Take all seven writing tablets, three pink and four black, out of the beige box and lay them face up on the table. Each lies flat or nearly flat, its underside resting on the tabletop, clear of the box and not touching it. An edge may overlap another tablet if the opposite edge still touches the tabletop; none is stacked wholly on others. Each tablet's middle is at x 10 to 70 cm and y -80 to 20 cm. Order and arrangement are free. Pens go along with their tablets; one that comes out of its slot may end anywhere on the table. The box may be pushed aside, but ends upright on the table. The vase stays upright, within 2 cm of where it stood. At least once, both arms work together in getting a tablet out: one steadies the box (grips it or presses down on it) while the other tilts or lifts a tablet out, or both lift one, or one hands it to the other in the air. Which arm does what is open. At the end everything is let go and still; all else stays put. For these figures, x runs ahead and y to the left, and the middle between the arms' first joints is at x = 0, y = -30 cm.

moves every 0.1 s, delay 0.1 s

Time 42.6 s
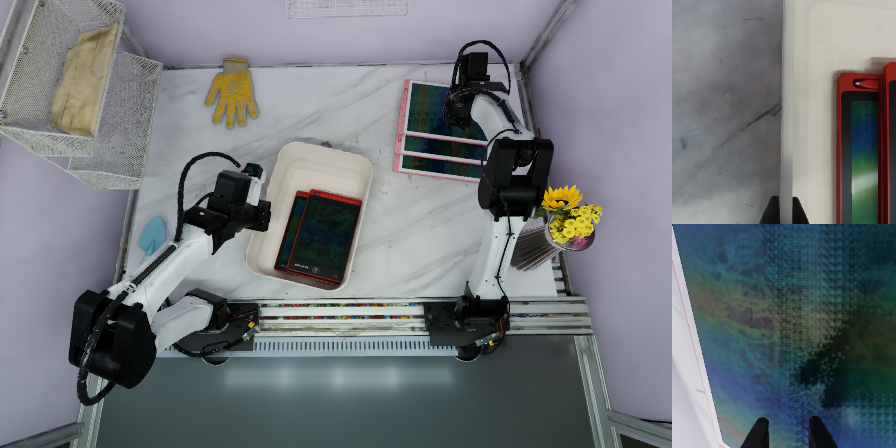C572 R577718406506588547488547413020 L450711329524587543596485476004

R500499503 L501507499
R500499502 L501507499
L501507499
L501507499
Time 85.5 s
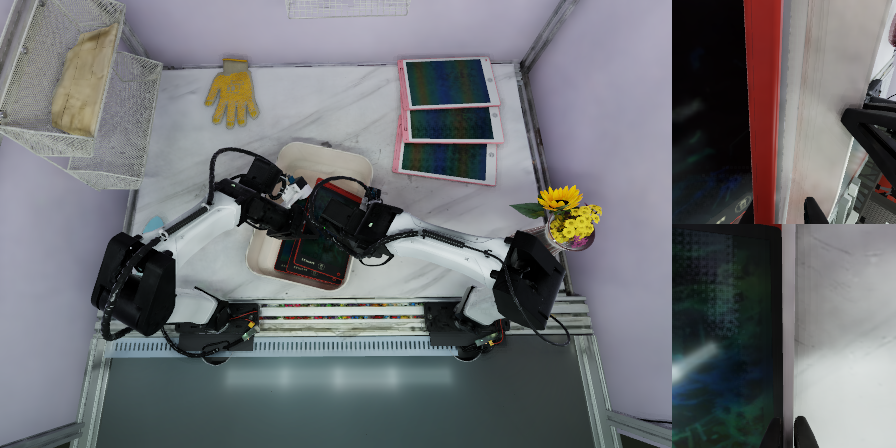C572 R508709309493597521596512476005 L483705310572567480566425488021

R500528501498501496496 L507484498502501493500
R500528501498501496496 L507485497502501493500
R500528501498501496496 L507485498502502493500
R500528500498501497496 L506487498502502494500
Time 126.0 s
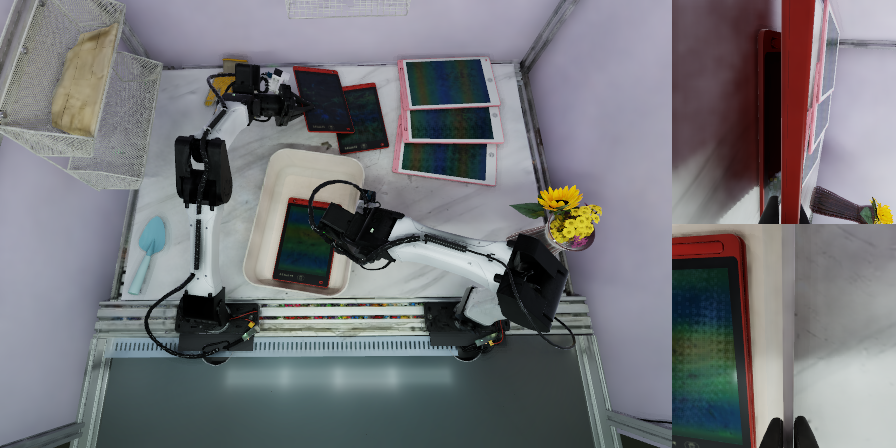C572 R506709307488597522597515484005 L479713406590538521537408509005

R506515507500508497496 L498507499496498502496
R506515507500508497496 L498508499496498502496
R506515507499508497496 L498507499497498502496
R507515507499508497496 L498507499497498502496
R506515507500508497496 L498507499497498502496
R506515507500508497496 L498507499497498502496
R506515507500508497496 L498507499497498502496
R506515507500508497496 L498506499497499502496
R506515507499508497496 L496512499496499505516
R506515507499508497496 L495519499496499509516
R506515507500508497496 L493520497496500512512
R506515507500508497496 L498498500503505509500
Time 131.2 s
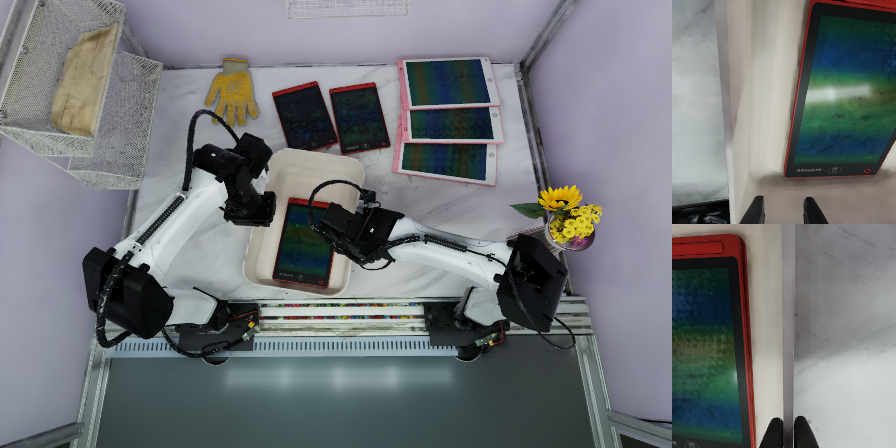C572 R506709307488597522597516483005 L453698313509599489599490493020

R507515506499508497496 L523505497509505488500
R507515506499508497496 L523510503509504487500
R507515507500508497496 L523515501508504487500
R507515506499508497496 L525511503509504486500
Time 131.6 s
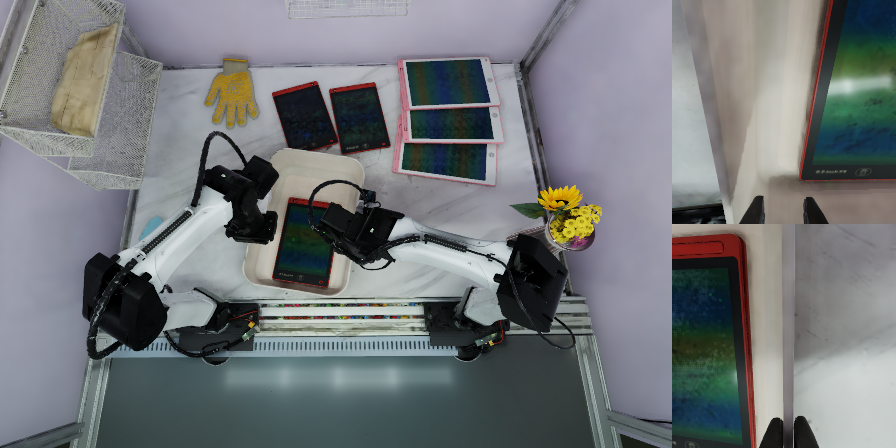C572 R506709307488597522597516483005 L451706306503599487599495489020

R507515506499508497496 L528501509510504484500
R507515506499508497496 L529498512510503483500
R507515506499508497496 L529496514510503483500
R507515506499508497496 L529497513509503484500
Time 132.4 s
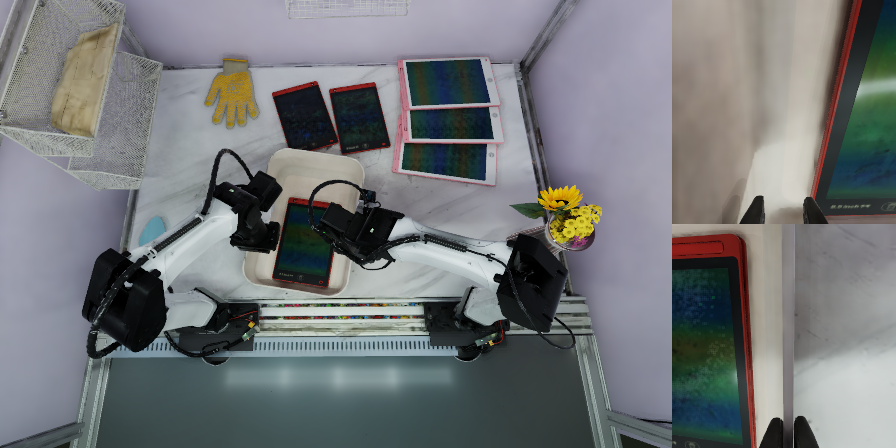C572 R506709307488597522597516483005 L451715305503599490599496488020

R507515506499508497496 L526498510506503486500
R507515506499508497496 L525495509505503486500
R507515506499508497496 L524493509505503487500
R507515506499508497496 L523491508504503487500
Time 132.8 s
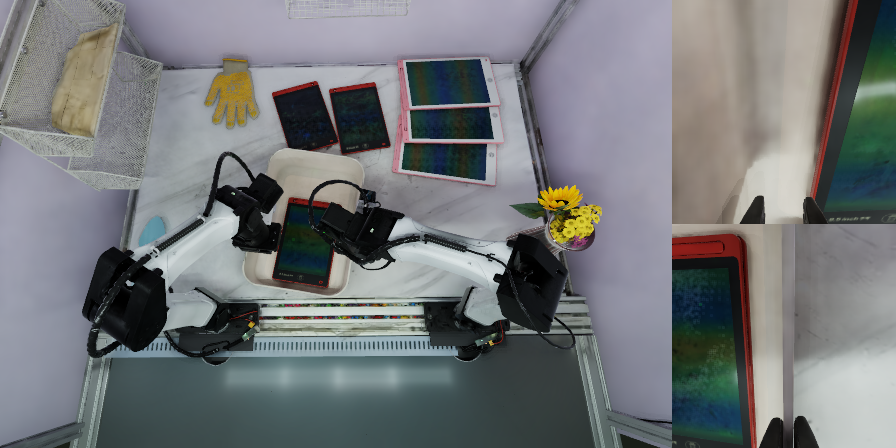C572 R506709307488597522597516483005 L452717306505600491599494487020

R507515506499508497496 L523491507504503487500
R507515506499508497496 L523491508504503487500
R507515506499508497496 L523491507504503487500
R507515506499508497496 L522491507504503487500
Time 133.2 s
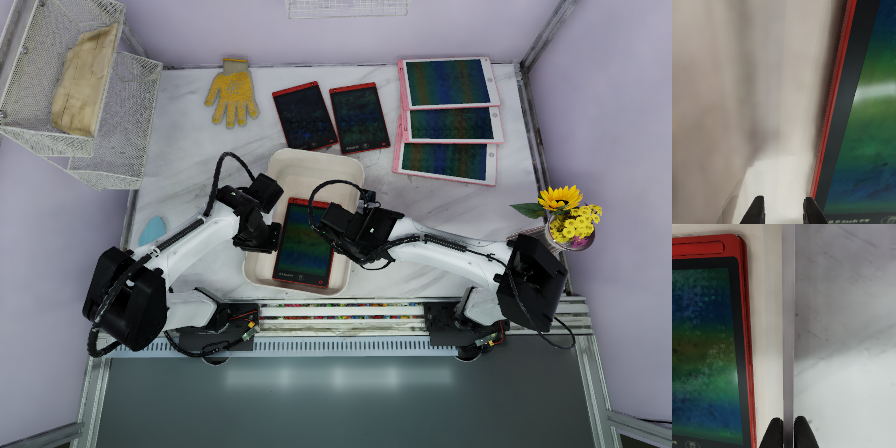C572 R506709307488597522597516483005 L452717306505600492599494487020

R507515506499508497496 L519491505503502489500
R507515506499508497496 L516491503502502491500
R507515506499508497496 L511493501501502493500
R507515506499508497496 L508495501500501496500
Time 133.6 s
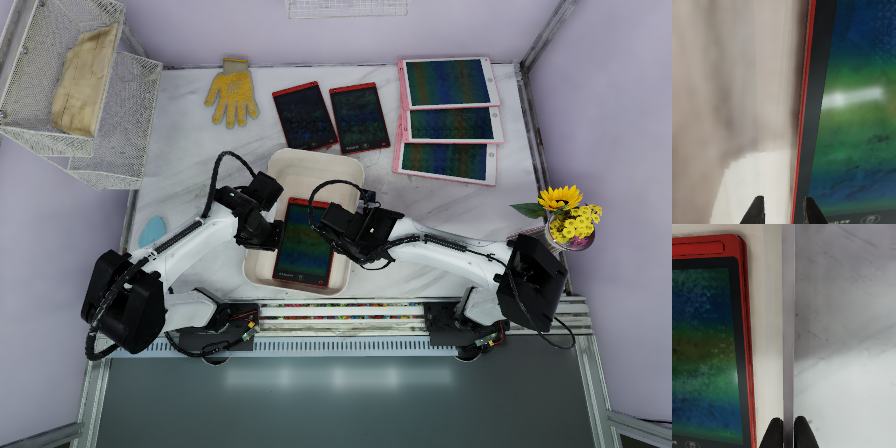C572 R506709307488597522597516483005 L456716307513599495598486486020

R507515506499508497496 L504496501
R507515506499508497496 L502497502
R507515506499508497496 L501498501
R507515506499508497496
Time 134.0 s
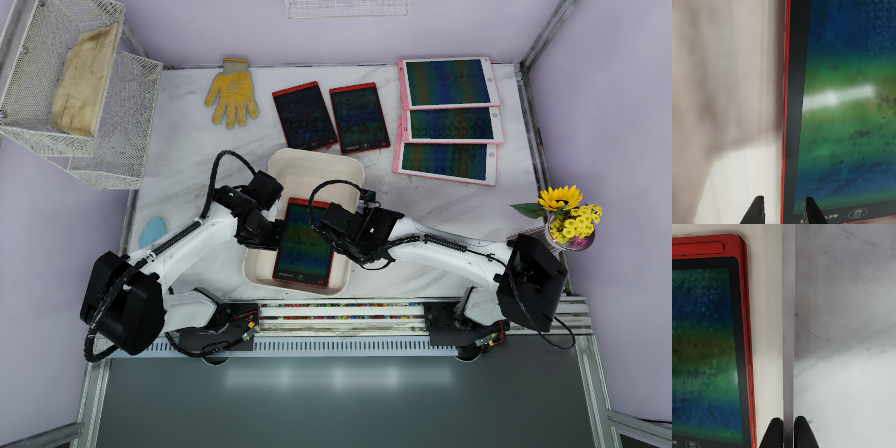C572 R506709307488597522597516483005 L457715308515599495598484486020

R507515506499508497496
R507515506499508497496
R507515506499508497496
R507515506499507497496 L500512500
R507515506499508497496 L501524499
R507515506499508497496 L500529498
R507515506499508497496 L498530496
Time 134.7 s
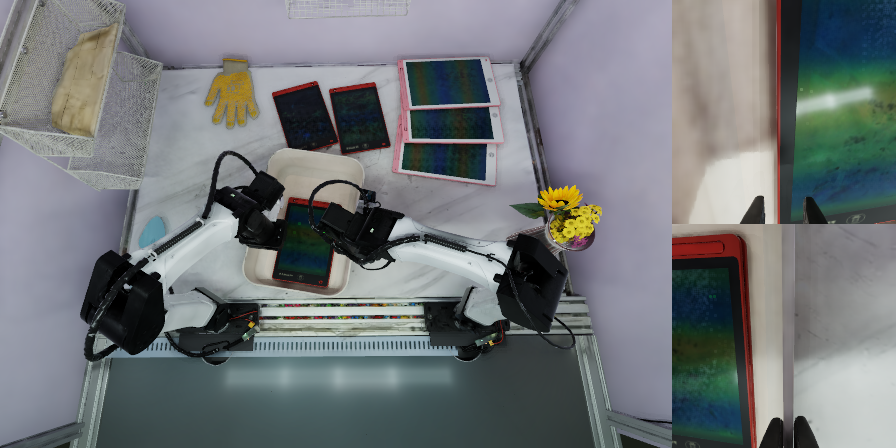C572 R506709307488597522597516483005 L458717308516599495597483485020

R507515506499508497496 L498522498
R507515506499508497496 L498516500
R507515506499507497496 L497513498
R507515506499507497496 L496511496
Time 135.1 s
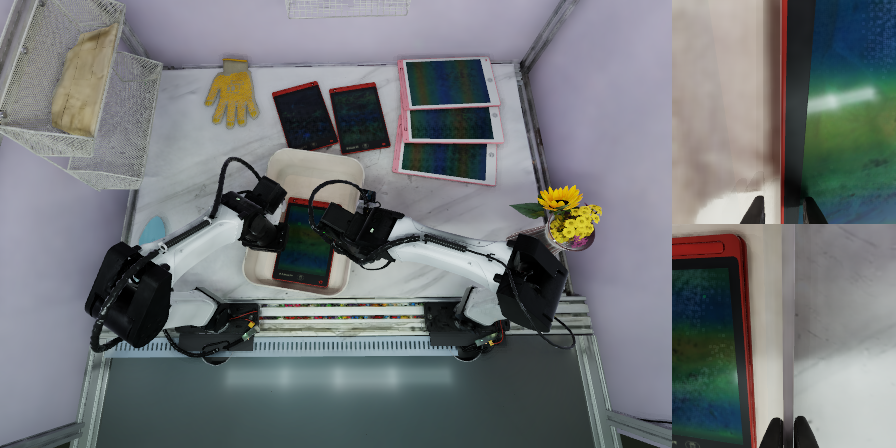C572 R506709307488597522597516483005 L458722308517599496597483484020

R507515506499507497496 L495511495
R507515506499507497496 L495510495498500502500
R507515506499508497496 L495510494497500502500
R507515506499508497496 L495508495498500502500
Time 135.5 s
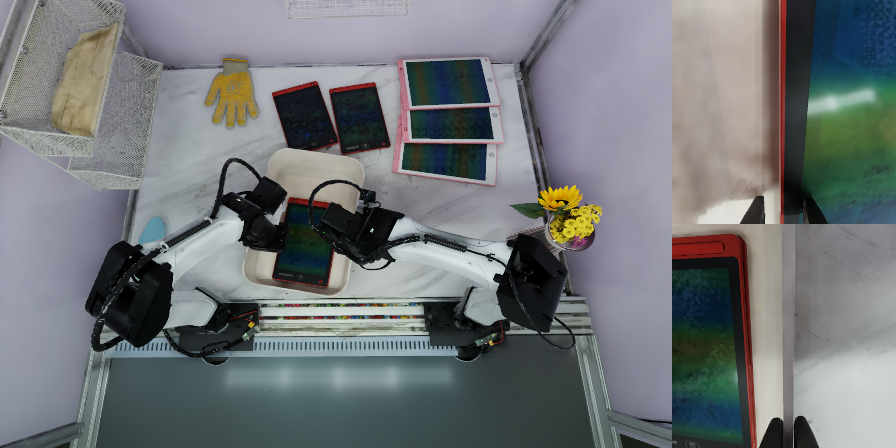C572 R506709307488597522597516483005 L458723308517599496597483484020

R507515506499507497496 L497506496
R507515506499507497496 L497506495
R507515506499507497496 L505506494498500500500
R507515506499508497496 L513505493497500498500
R507515506499508497496 L517505493497500498500
R507515506499507497496 L519506492497500498500
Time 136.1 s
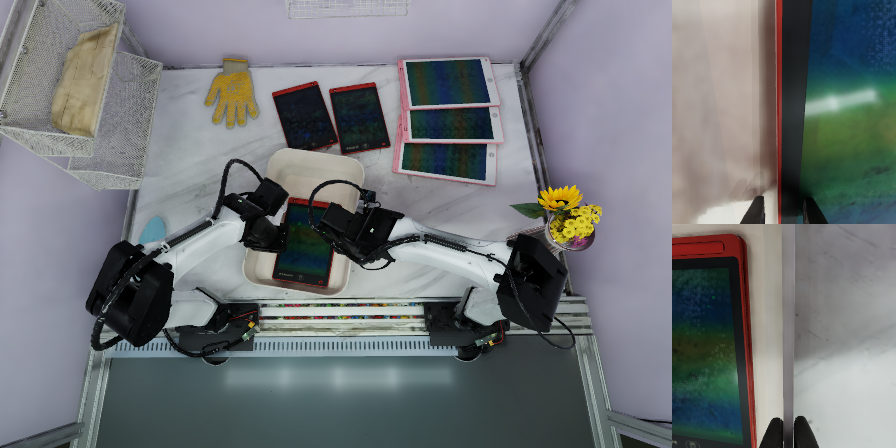C572 R506709307488597522597516483005 L459723308516599497597484484020

R507515506499507497496 L520506492497499498500
R507515506499507497496 L519506492497499498500
R507515506499507497496 L518506493496499498500
R507515506499507497496 L517506493496499499500
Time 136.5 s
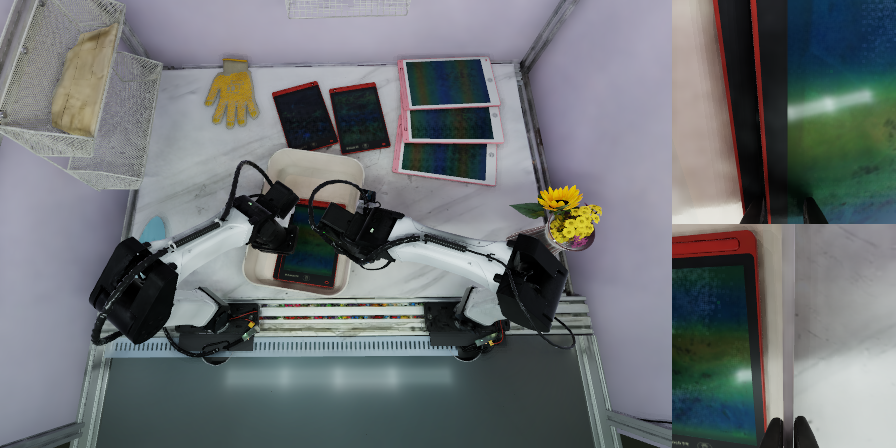C572 R506709307488597522597516483005 L464723307517599497597483484020

R507515506499508497496 L500500500500500500500
R507515506499507497496 L500500500
R507515506499507497496 L497500500
R507515506499507497496 L498500499
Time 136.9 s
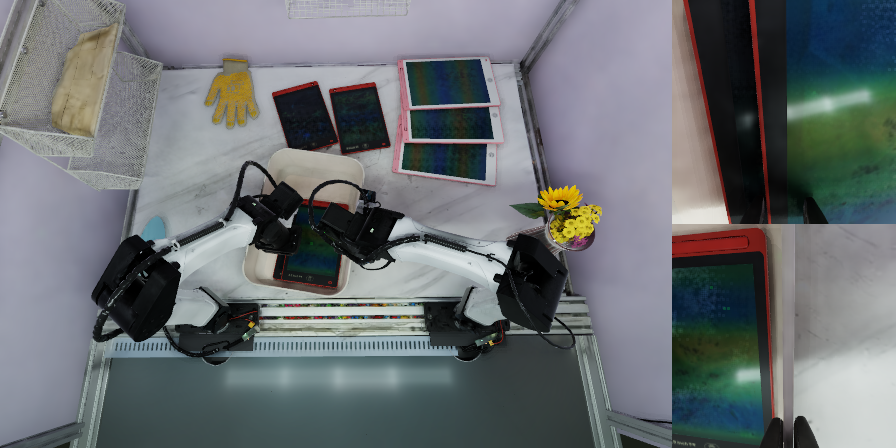C572 R506709307488597522597516483005 L466723307517598497597483484020

R507515506499507497496 L500500499499501499500
R507515506499508497496 L502500498498501498500
R507515506499507497496 L506500498498501497500
R507515506499507497496 L511499497498501496500
R507515506499507497496 L514499496498501496500
R507515506499507497496 L515499497498500497500
R507515506499507497496 L518498497498500494500
R507515506499507497496 L520496497497500491500
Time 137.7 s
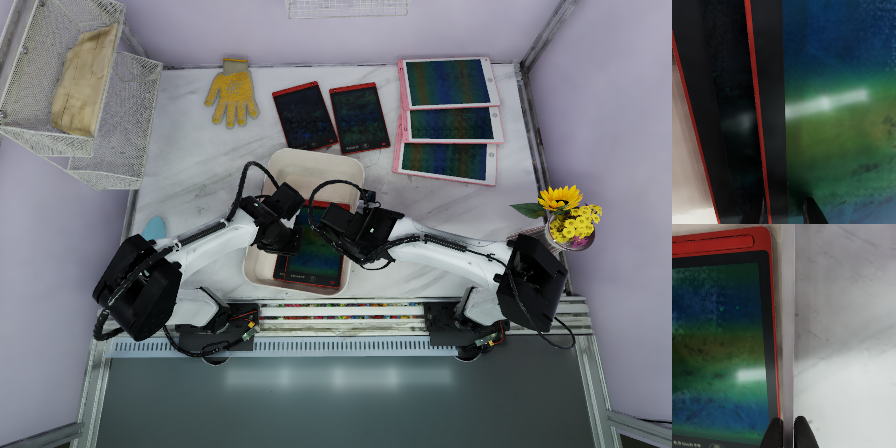C572 R506709307488597522597516483005 L467723307518598497597482484020

R507515506499507497496 L525494496497500488500
R507515506499507497496 L530492495496501484500
R507515506499507497496 L530490494496501483500
R507515506499507497496 L531488492495501481500
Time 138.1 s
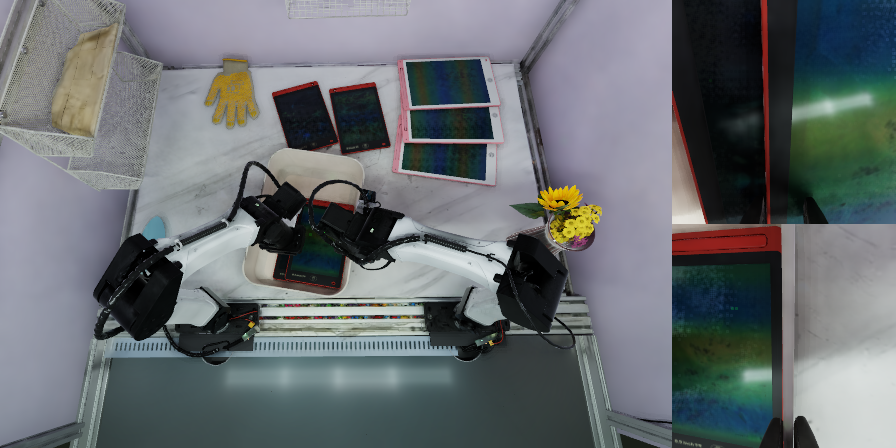C572 R506709307488597522597516483005 L469723307520598498597480485020

R507515506499507497496 L532482491493502476500
R507515506499507497496 L533477490493502471500
R507515506499507497496 L533469490492503466500
R507515506499507497496 L533462490493505462500
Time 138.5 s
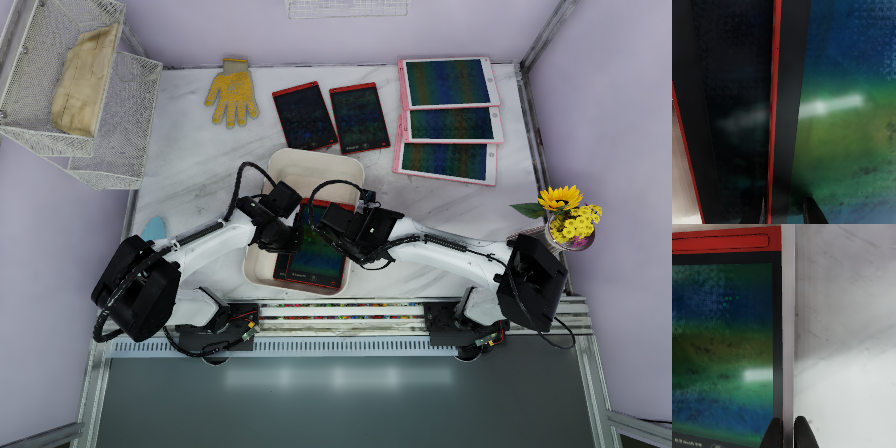C572 R506709307488597522597516483005 L469722307528596497595472489020

R507515506499507497496 L532456490493506459500
R507515506499507497496 L531453491494507458500
R507515506499507497496 L532451490494508458500
R507515506499508497496 L533450490495509458500
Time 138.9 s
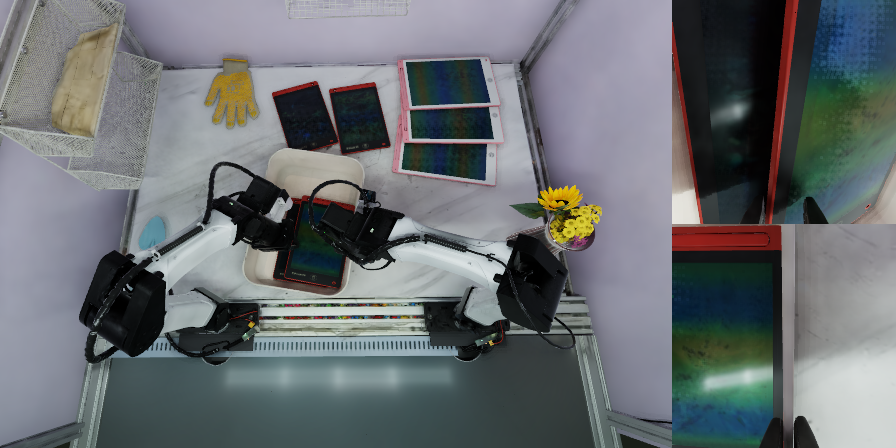C572 R506709307488597522597516483005 L469716308549587494587451495020

R507515506499508497496 L536453489497510461500
R507515506499507497496 L540456488498510464500
R506515506499507497496 L540462488499509469500
R506515506499507497496 L530473492500506479500
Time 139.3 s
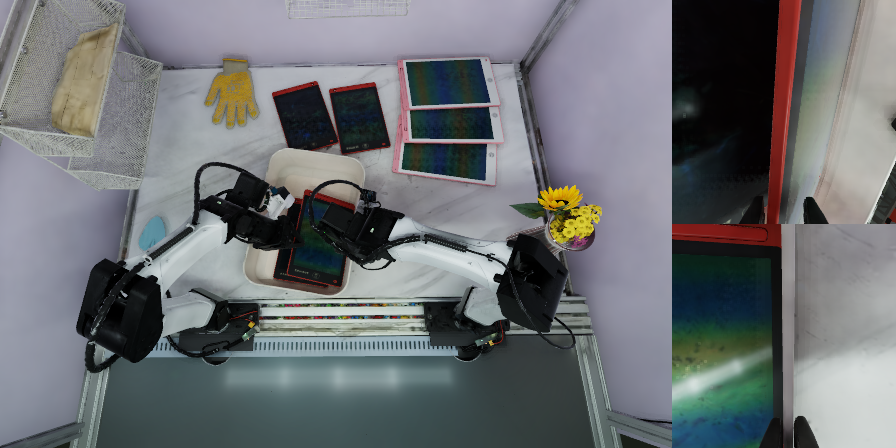C572 R506709307488597522597515483005 L475709306567573488573432494020

R506515506499507497496 L523480496501503486500
R506515506499507497496 L517484498501502490500
R506515506499507497496 L513486499502502492500
R506515506499507497496 L509487500502501493500
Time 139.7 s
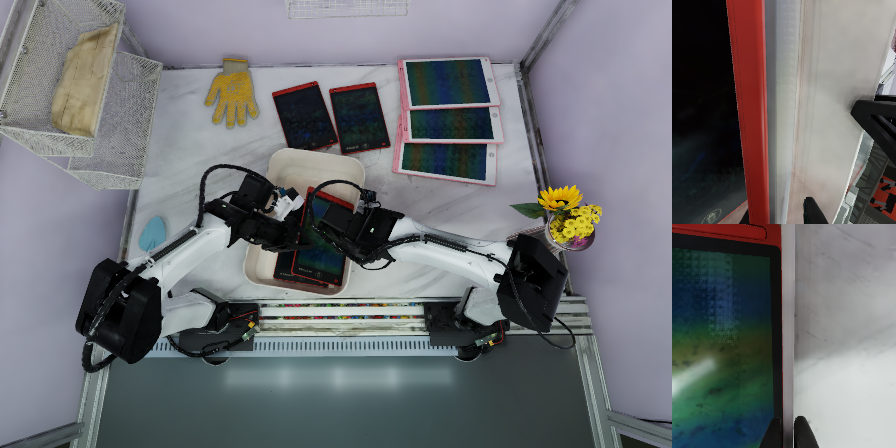C572 R506709307488597522597515483005 L480707304573567486566426493020

R506515506499507497496 L507488500502501493500
R506515506499507497496 L506488500502501494500
R506515506499507497496 L506488500502501494500
R506515506499507497496 L505489500502501495500
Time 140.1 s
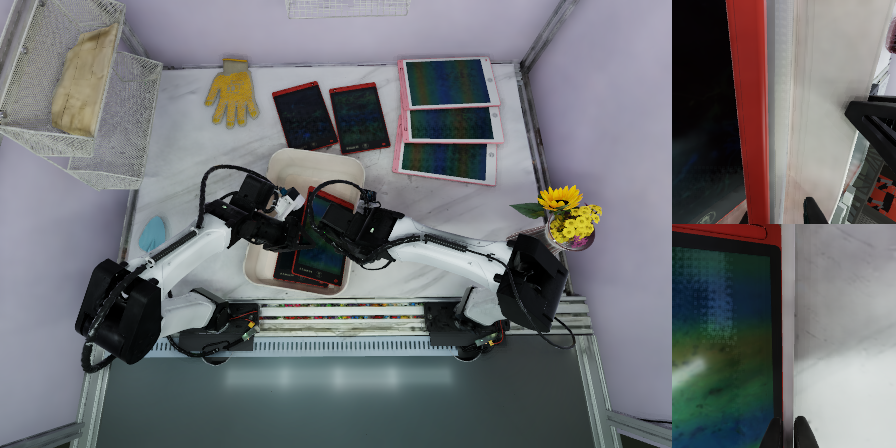C572 R506709307488597522597515483005 L481706304575565486565424493020

R506515506499507497496 L504493500501501496500
R506515506499507497496 L502496500
R506515506499507497496
R506515506499507497496
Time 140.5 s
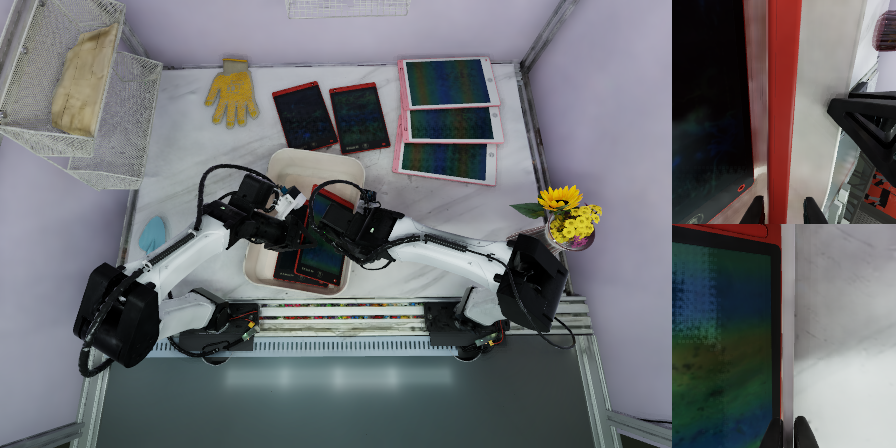C572 R506709307488597522597515483005 L482704304577562486562422491020

R506515506499507497496
R506515506499507497496
R506515506499507497496 L500500501500500500480
R506515506499507497496 L500500501500500500480
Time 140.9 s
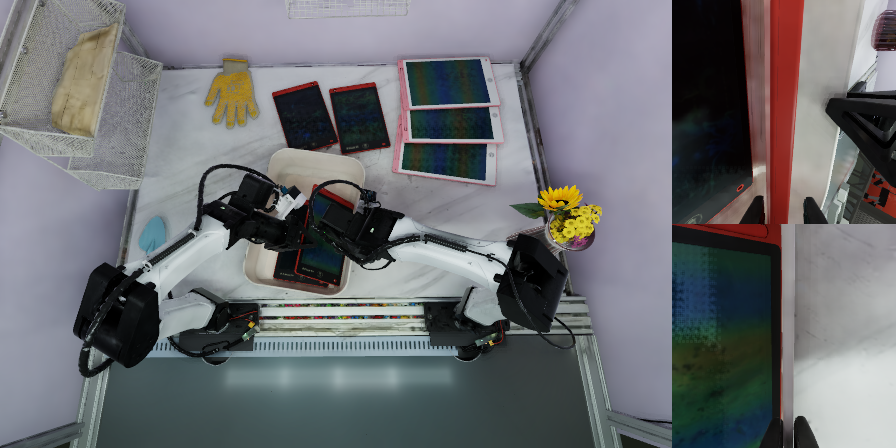C572 R506709307489597522597515483005 L482704304577562486561422491014

R506515506499507497496 L500500500500500500494
R505515506499508498496 L503498498
R505515506499508498496 L503498498
R505515506499508498496 L503498498
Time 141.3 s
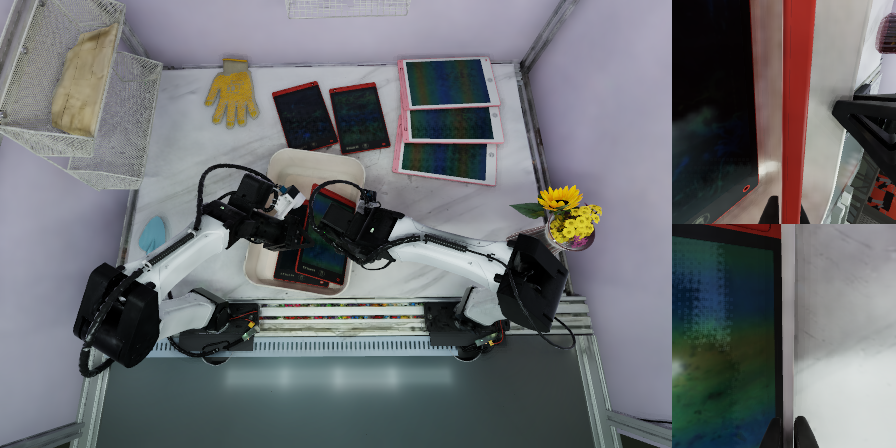C572 R506709307489597522597515483005 L481704305576563487563423491005

R505515506499508498496 L502498498
R505515506499508498496 L502498498
R505515506499508498496 L501496499
R505515506499508498496 L499495499
R505515506499508498496 L495492500
R505515506499508498496 L491488500
R505515506499508498496 L484478501
R505515506499508498496 L478470503
R505515506499508498496 L471459507503501501496
R505515506499507498496 L466453505503502503496
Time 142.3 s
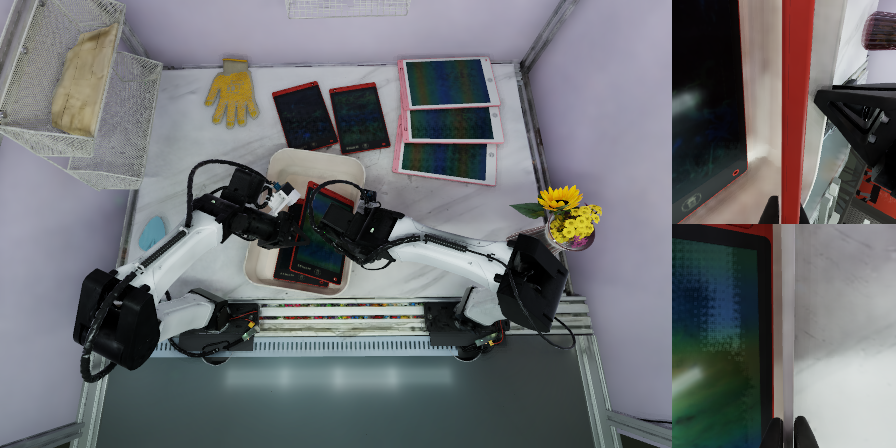C572 R506709307489597522597515483005 L478697306579560485559420494005

R505515506499507498496 L466446502502499502496
R505515506499507498496 L467441498502496501496
R505515506499507498496 L468441497501490500496
R505515506499507498496 L468442500500486499496
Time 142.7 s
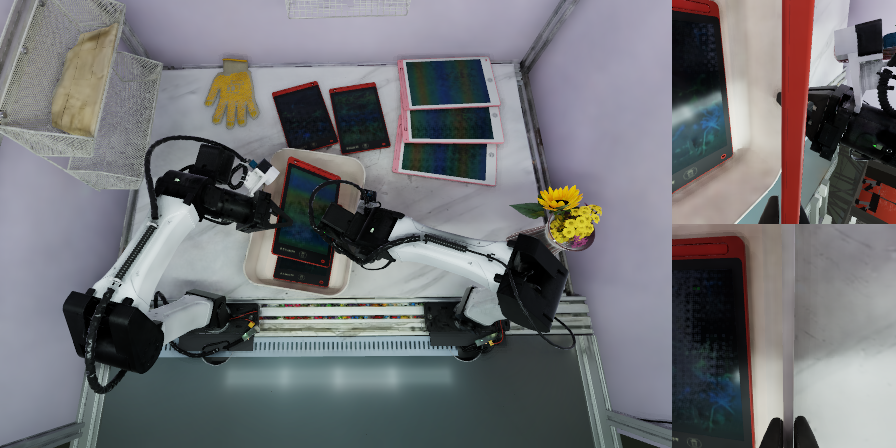C572 R506709307489597522597515483005 L470679311581558493557418492005

R505515506499507498496 L470453507499482499496
R505515506499507498496 L472465514498479499496
R505515506499507498496 L476480520496477499496
R505515506499507498496 L477488526496475499496
